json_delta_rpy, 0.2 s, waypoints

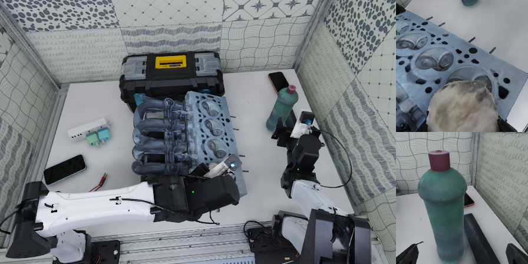R 331 -400 163, 95 -28 -17, -28 -96 0, 87. L 148 -102 198, 60 -37 -71, -72 -62 -30, 55. Camera -90 -45 826, 53 -3 -85, -8 -100 -1

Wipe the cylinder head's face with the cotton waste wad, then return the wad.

{"right": {"position": {"x": 0.0, "y": 0.1, "z": 0.2}}, "left": {"position": {"x": 0.2, "y": 4.8, "z": -8.8}, "rotation": {"roll": 0.3, "pitch": 0.1, "yaw": -0.2}, "grip": 0.56}}
